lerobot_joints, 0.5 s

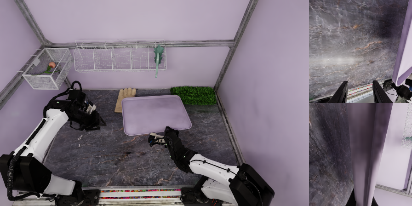R joints 44 64 22 16 33 -70, 297 -150 147, 92 12 -38, 39 -5 92, 12. L joints -7 84 79 -70 24 -24, 292 201 205, 16 -44 -88, 20 -86 46, 37. Camera -127 -72 895, 63 -1 -77, -2 -100 0
{"right_j1.pos": 43.8, "right_j2.pos": 64.3, "right_j3.pos": 22.3, "right_j4.pos": 15.9, "right_j5.pos": 32.7, "right_j6.pos": -69.8, "right_grip.pos": 13, "left_j1.pos": -6.7, "left_j2.pos": 84.3, "left_j3.pos": 78.8, "left_j4.pos": -69.6, "left_j5.pos": 23.8, "left_j6.pos": -24.1, "left_grip.pos": 41}

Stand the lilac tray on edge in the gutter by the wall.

{"right_j1.pos": 20.0, "right_j2.pos": 38.4, "right_j3.pos": 11.0, "right_j4.pos": 7.6, "right_j5.pos": 7.4, "right_j6.pos": -65.7, "right_grip.pos": 0, "left_j1.pos": 12.1, "left_j2.pos": 73.9, "left_j3.pos": 70.8, "left_j4.pos": -74.4, "left_j5.pos": 28.5, "left_j6.pos": -1.9, "left_grip.pos": 55}
